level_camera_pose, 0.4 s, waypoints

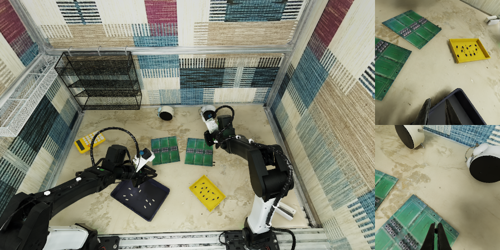R 91 793 596, -41 64 65, 85 0 53, 4. L -150 778 373, 79 57 23, 42 -23 -87, 19. Camera 884, 0 77 63, 100 1 0
R523698399459564565585500553004 L462694343579557523542477413019

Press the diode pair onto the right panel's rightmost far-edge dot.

R529703405468561572591500541000 L458696340567570525555476420018
